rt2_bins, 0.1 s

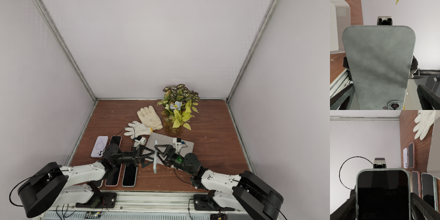R 199 -18 193, 47 88 -3, -2 -3 -100, 76. L 164 6 202, 5 -100 -1, 1 -1 100, 94. Camera -111 -77 880, 65 3 -76, 2 -100 -2

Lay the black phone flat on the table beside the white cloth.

0 128 128 128 128 128 128 161 128 128 128 128 128 128 1
